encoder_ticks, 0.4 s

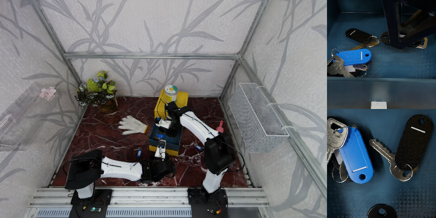R joints 28 100 83 -61 -9 -38, 313 -112 125, 10 22 -97, 91 -40 0, 21. L joints -78 105 57 1 -59 -41, 221 -68 114, 90 -19 -39, -21 -98 -1, 12. Camera -122 -65 887, 64 -1 -77, 0 -100 1
2371,3190,2987,1349,1949,1617,21,1161,3243,2699,2063,1380,1583,12

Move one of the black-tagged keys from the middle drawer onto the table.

2369,3147,2997,1325,1927,1622,0,1161,3243,2699,2063,1380,1583,0
